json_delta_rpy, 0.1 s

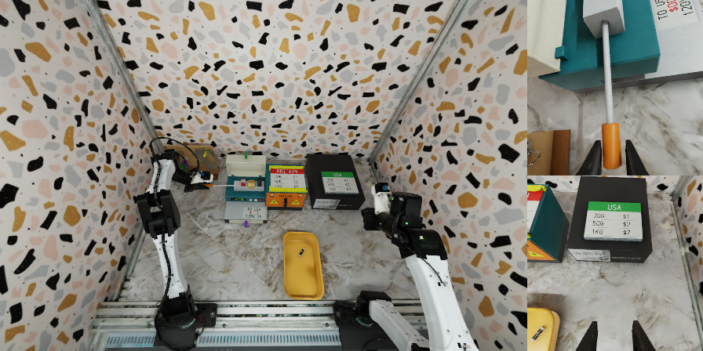R 269 -314 252, 71 0 -70, 0 -100 1, 30. L 487 295 105, 15 -68 -71, -96 7 -26, 21. Camera -100 59 905, 63 -2 -78, -1 -100 2

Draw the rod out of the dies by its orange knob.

{"left": {"position": {"x": 0.1, "y": 1.0, "z": 0.2}, "rotation": {"roll": 0.1, "pitch": -0.1, "yaw": 0.1}}}
